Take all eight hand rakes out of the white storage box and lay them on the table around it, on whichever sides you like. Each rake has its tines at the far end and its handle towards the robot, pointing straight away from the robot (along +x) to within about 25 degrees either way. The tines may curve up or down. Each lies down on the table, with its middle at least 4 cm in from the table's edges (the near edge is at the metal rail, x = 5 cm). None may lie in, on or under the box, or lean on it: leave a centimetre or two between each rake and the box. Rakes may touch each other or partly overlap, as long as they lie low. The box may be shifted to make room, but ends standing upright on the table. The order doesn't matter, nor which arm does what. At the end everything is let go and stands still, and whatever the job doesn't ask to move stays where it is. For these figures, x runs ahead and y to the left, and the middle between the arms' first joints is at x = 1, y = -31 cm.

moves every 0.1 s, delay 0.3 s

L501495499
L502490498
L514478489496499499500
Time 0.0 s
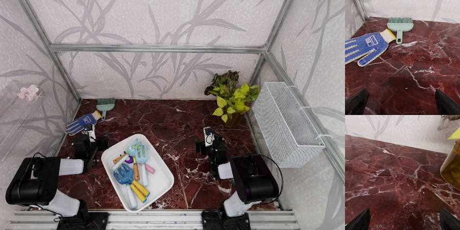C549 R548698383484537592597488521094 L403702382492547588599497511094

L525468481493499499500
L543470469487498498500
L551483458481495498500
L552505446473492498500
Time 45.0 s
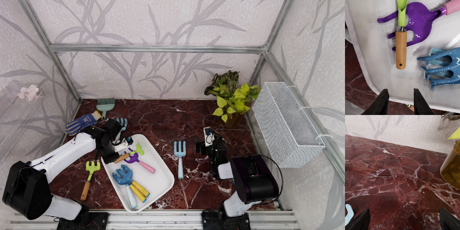C549 R548698383484537592597488521094 L432695348493599514554516417035

L504495508504501500500
L504496507504501500500
L502497506
L501499503
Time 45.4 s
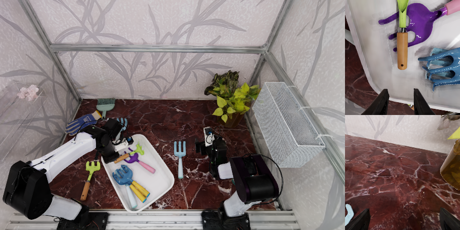C549 R548698383484537592597488521094 L432695349492598516552517417035

hold
hold
hold
hold
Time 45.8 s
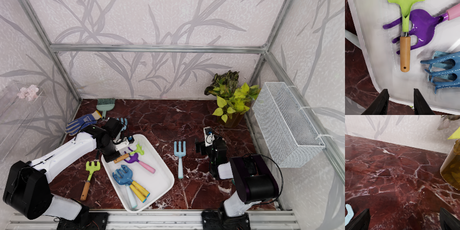C549 R548698383484537592597488521094 L432694350492598518552519417035

L501506501
L502511502
L503525504
L503539504
L500547503
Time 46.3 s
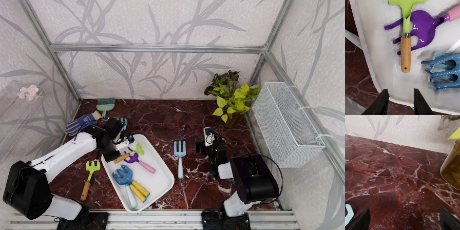C549 R548698383484537592597488521094 L433694351493598520552520417035

L499546505
L499537508
L499530509
L498523507
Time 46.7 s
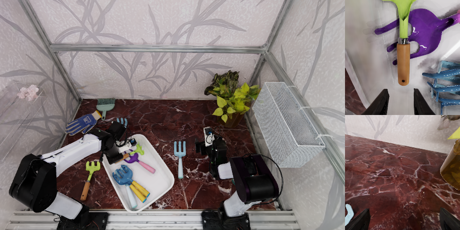C549 R548698383484537592597488521094 L433706352492598517552519416035

L496519504
L495514500
L495511497
L495509495
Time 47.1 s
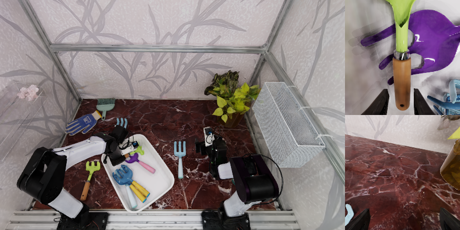C549 R548698383484537592597488521094 L434713355493598519551520416035

L494509494497499501500
L494509494497499501500
L495508494497499501500
L497504496
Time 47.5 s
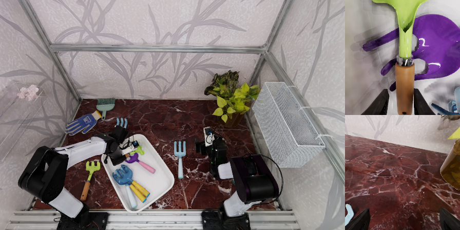C549 R548698383484537592597488521094 L434714356493598521551521417035

L499501498
hold
hold
L500500499499500500464
